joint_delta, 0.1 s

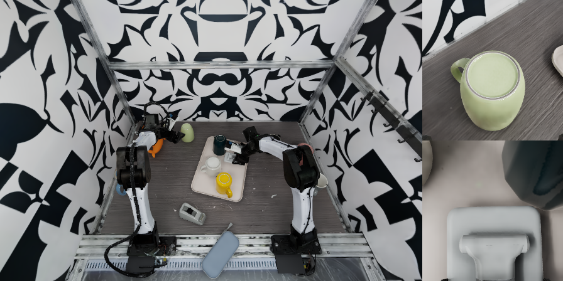R joints 20 124 89 -36 -24 -53, 430 -84 32, 16 48 -86, 97 -25 4, 64. L joints 5 123 92 -13 36 30, 559 244 117, 61 -55 -58, -66 -75 1, 93. Camera -126 63 885, 63 -1 -78, -1 -100 1

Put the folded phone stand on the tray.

R499500483506496500459 L500500500500500500501
